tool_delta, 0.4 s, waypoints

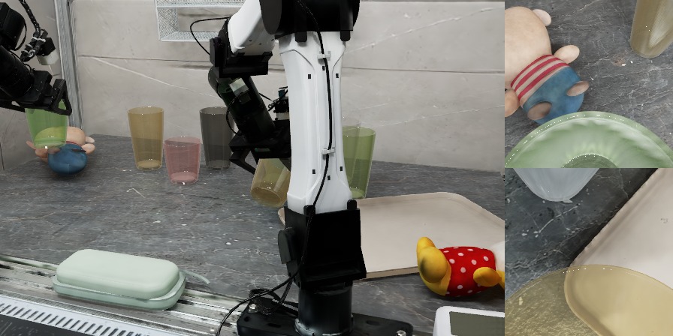R 47 305 911, 40 87 28, 81 -20 -56, 79. L -412 225 1070, 24 67 70, 95 0 -32, 83. Camera 403, 0 31 95, 100 0 0

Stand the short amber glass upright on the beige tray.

R535552507491543524459 L499500500500500500460
